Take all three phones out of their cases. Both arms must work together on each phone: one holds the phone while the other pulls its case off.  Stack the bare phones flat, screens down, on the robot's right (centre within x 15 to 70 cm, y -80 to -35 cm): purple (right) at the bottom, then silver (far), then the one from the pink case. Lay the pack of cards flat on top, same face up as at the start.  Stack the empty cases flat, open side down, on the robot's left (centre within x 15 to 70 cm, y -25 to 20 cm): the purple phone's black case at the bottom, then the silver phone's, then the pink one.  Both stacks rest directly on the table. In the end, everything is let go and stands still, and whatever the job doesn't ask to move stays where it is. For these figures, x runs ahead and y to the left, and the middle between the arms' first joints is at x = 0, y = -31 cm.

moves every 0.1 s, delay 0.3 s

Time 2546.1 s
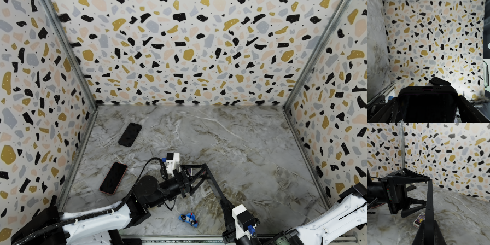C549 R529646303458497591590489542008 L519651329590489541491401494074

R488500489496493502493 L507494504
R488500489496493502493 L507494502
R487501488496493502493 L506494502
R487501488496493502493 L506494502
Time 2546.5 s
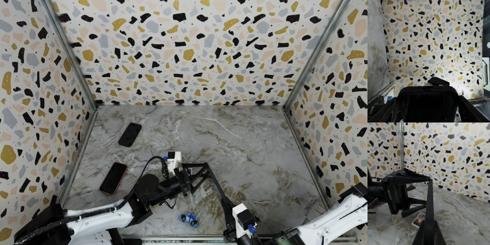C549 R529645304458497591590488541008 L520651330591488540490401493074

R487501488496493502493 L506494503
R488500488496493502493 L506494503
R488500489496493502493 L506494503
R488500489496493502493 L506494502
R488500488496493502493 L506494502
R488500488496493502493 L506494503
R488500488496493502493 L505494503
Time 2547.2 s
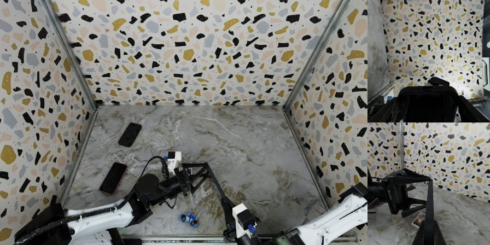C549 R529645304458497591590488541008 L520651330591488540490401493074

R488500489496493502493 L505494503
R488499489496493502493 L505494502
R488499488496493502493 L506493502
R488499488496493502493 L507494503
